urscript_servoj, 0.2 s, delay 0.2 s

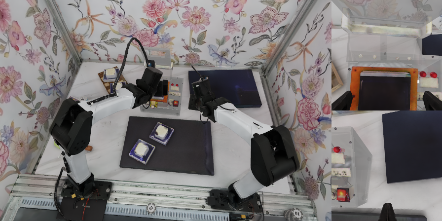R joints 28 91 62 -19 14 26, 393 -140 137, 68 8 -73, -1 -99 -12, 0. L joints -35 106 78 -12 -22 -25, 454 61 169, 81 -10 -58, -5 -99 10, 94. Camera -149 -29 865, 55 4 -83, 7 -100 1
servoj([0.4970, 1.5942, 1.0820, -0.3344, 0.2513, 0.4462]) # right
rq_move(255) # right
servoj([-0.6161, 1.8477, 1.3642, -0.2123, -0.3876, -0.4312]) # left
rq_move(1) # left

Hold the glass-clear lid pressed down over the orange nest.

servoj([-0.4361, 1.6119, 1.2516, -0.3296, 0.0061, -0.5902]) # left
rq_move(0) # left
